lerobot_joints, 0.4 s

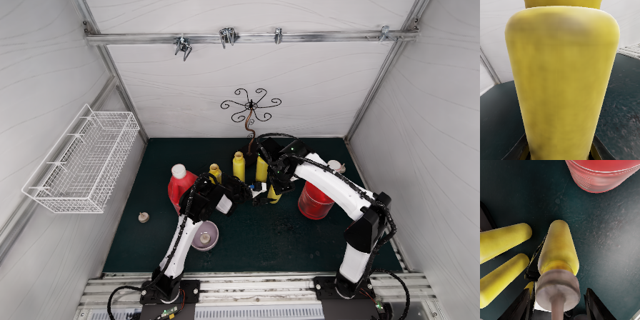R joints 41 105 107 -82 13 115, 308 -88 211, 29 -5 -96, -93 -26 -27, 55. L joints -33 139 65 76 59 14, 346 -89 82, -3 -100 2, -96 2 -27, 49. Camera -134 61 880, 64 -1 -76, -2 -100 0
{"right_j1.pos": 41.3, "right_j2.pos": 104.7, "right_j3.pos": 107.3, "right_j4.pos": -81.6, "right_j5.pos": 12.7, "right_j6.pos": 115.0, "right_grip.pos": 59, "left_j1.pos": -32.8, "left_j2.pos": 138.6, "left_j3.pos": 64.8, "left_j4.pos": 75.7, "left_j5.pos": 58.5, "left_j6.pos": 14.3, "left_grip.pos": 52}

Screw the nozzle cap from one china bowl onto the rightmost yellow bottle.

{"right_j1.pos": 44.9, "right_j2.pos": 103.6, "right_j3.pos": 115.8, "right_j4.pos": -88.8, "right_j5.pos": 17.4, "right_j6.pos": 112.7, "right_grip.pos": 59, "left_j1.pos": -32.6, "left_j2.pos": 137.2, "left_j3.pos": 64.5, "left_j4.pos": 74.7, "left_j5.pos": 59.1, "left_j6.pos": 13.8, "left_grip.pos": 46}
